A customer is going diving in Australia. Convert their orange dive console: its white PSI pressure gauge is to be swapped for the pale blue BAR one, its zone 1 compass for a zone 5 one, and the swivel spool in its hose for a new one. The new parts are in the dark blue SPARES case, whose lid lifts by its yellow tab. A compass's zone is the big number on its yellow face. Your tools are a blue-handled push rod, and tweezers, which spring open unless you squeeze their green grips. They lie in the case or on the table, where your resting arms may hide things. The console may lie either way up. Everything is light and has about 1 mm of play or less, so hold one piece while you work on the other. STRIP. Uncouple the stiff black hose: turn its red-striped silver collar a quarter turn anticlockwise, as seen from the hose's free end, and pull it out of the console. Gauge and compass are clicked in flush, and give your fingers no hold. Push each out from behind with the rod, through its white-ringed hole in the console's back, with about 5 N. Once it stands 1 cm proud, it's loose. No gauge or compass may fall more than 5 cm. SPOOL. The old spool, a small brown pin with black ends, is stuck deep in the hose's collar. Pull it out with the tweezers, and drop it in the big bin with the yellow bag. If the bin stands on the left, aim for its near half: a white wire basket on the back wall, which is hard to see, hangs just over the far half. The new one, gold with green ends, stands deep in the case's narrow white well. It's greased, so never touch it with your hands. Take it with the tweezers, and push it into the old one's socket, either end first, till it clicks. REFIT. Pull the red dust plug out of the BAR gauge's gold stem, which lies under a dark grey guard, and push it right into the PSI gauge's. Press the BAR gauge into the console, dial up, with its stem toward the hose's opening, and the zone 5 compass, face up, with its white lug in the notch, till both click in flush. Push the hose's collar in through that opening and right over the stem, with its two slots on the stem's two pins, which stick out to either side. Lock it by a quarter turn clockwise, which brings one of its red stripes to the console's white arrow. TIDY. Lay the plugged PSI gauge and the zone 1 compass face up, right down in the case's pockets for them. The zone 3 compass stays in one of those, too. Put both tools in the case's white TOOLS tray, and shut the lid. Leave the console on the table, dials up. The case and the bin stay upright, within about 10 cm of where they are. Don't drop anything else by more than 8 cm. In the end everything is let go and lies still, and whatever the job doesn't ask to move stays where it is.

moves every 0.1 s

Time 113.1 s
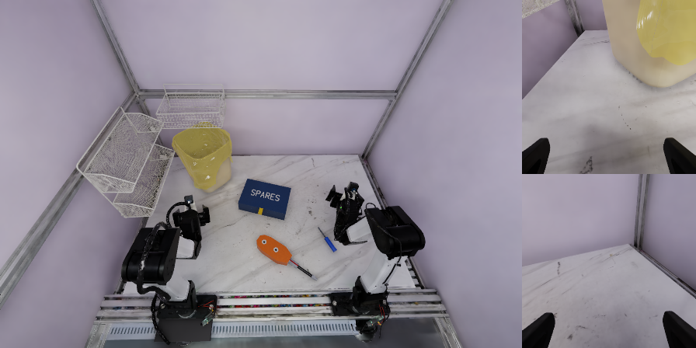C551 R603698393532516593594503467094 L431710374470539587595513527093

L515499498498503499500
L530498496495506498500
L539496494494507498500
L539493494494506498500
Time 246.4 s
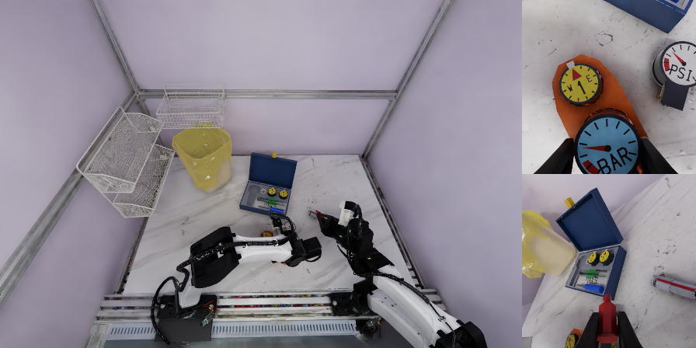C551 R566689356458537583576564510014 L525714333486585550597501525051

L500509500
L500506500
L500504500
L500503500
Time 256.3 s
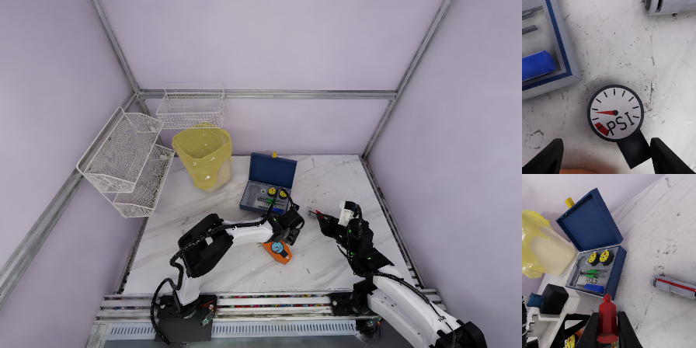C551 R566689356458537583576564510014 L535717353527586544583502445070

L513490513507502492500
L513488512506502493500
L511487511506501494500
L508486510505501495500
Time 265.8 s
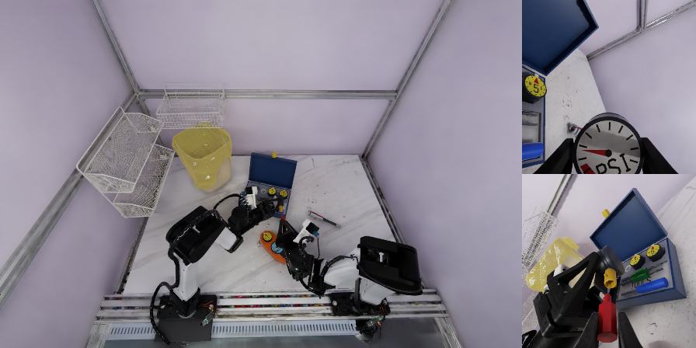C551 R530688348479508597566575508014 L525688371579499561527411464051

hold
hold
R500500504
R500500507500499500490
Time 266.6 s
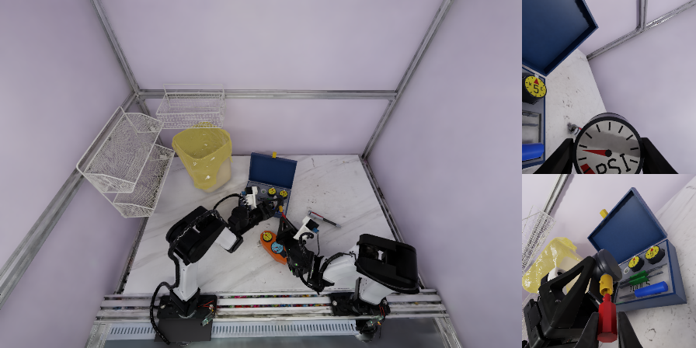C551 R530689352479509597566575508014 L525688371579499561527411463051

R497500504499497500490
R497500501
R497500499
R498500500
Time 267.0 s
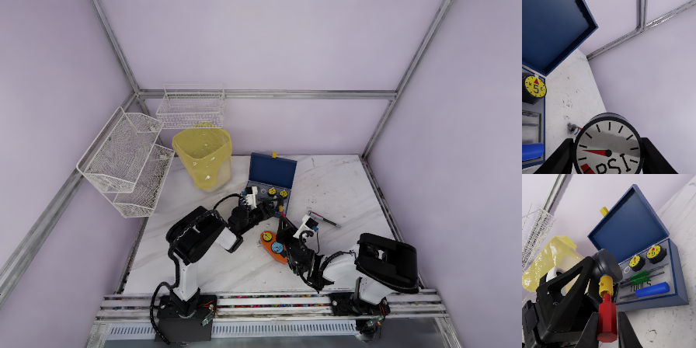C551 R530689352477509597566575508014 L525688371579499561527411463051

hold
hold
hold
hold
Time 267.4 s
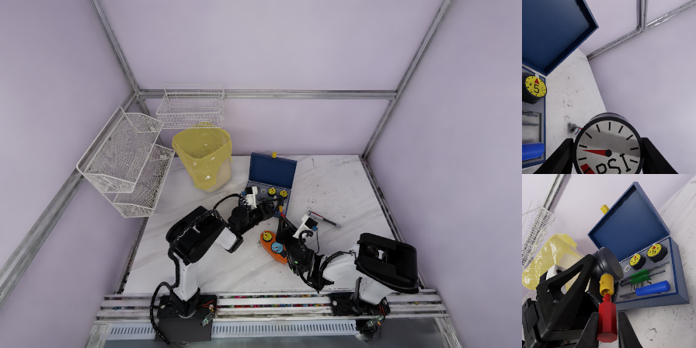C551 R529690352476510597566574509014 L525689371579499561527411463051

hold
R500498500
R500498500
hold
R500499501
R500499502
R500499506
R499499508
R498500509
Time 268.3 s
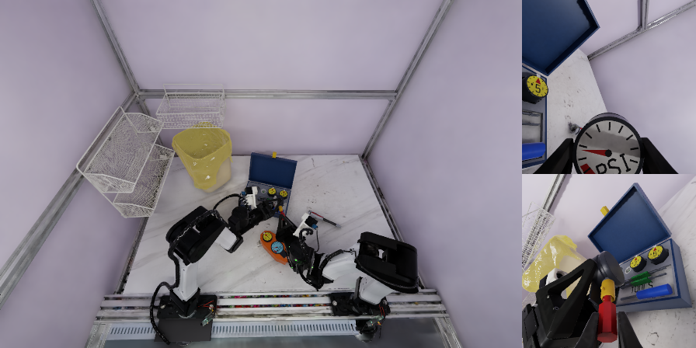C551 R529689354476510597566575508014 L525689371579500561528411464051

R498501509
R498501510
R498500511
R498500509
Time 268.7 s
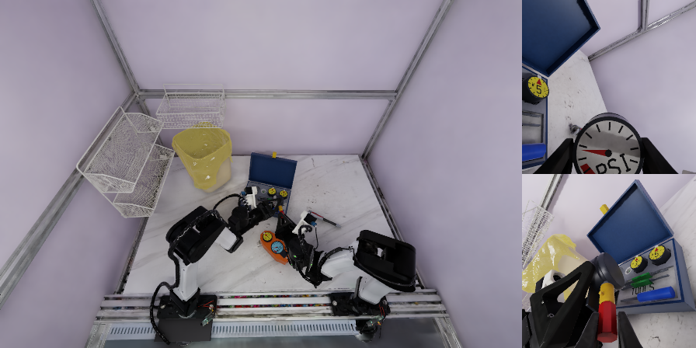C551 R529690356476511596566575508014 L525689371578499562528411464051

R499500506
R500500504 L501499498
R500500503
R500500503
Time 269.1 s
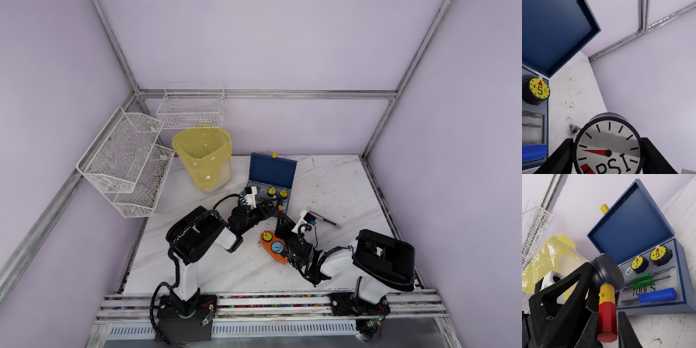C551 R528690357476511596566575508014 L525689371578499562528411464051

R500500503
R501500503 L501500498
R501499502 L502500498
R502499501 L502499498
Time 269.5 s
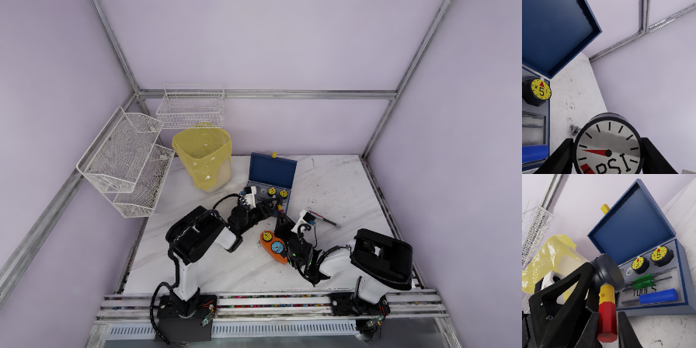C551 R528690357476510596566575509014 L524689372578500563528411464051

R502499501 L502499498
R502499501 L502499498
L502499498
L502500498
L502499498
L502500498
L502500498
L502499498
R502499496 L501499498
R503498493 L501500498
R504498490 L501500498
R504498490 L501500498
R505498488
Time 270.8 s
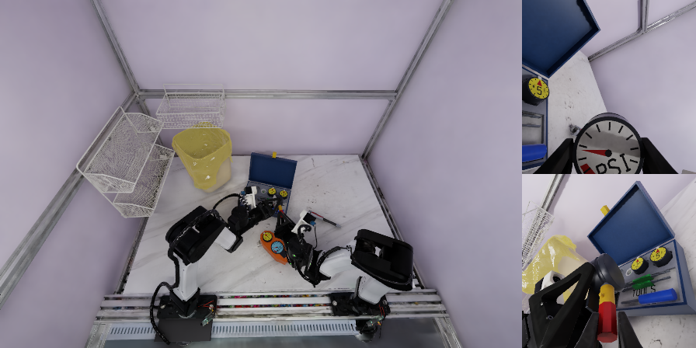C551 R528689357477510597566575509014 L525688371579499562528411464051

R504498487
R504498485
R504499484 L498502502
R504499487 L497503504
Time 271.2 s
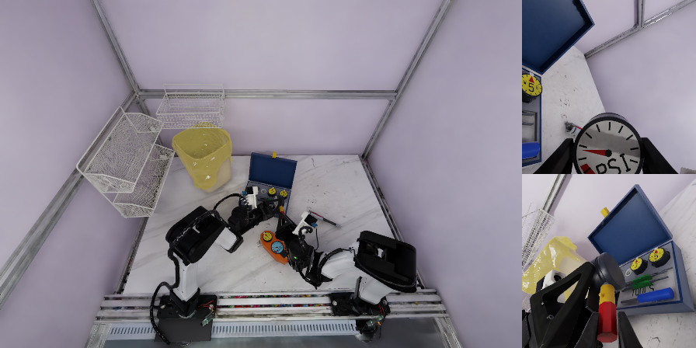C551 R529689355477509597566574508014 L526688370581498559526411462051

R504500490 L495503505499497501490
R503500491 L494503507499497501490
R502500491 L495504506499497501490
R502500491 L496503505499497501490
R503500491 L496503505499497501490
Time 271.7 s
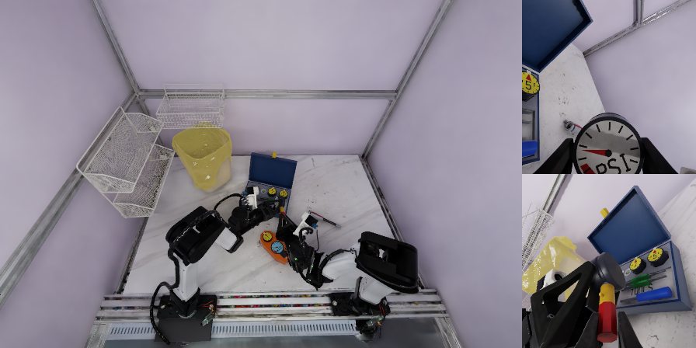C551 R530689354477510597566574508014 L527688369581498558525411462051

R502500493 L496503505499497501490
R501500496 L496503505499497501490
L496503504
L497503503
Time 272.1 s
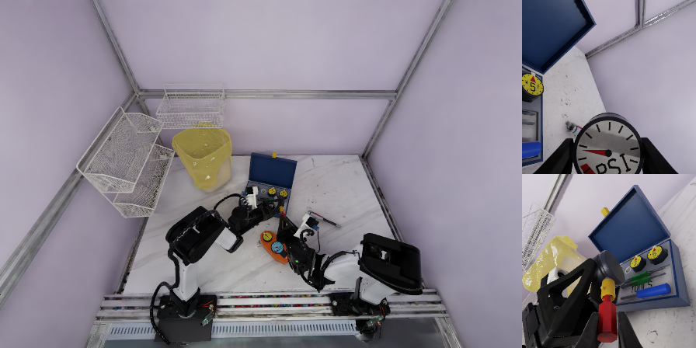C551 R530688353477510597566575508014 L526688370580499560527411463051

L499502501
hold
hold
L501497499
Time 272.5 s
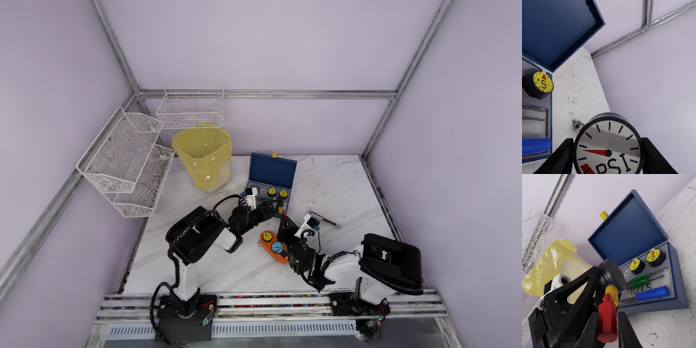C551 R531688353479509597565575507014 L525691370579502561529411466051

R497503500 L502492500502501498490
R497503499 L502492500503501498490
R497503499 L502492500503501498490
R495506499 L502492500502501498490
R495509498 L502492500502501498490
R494511498 L502492500502501498490
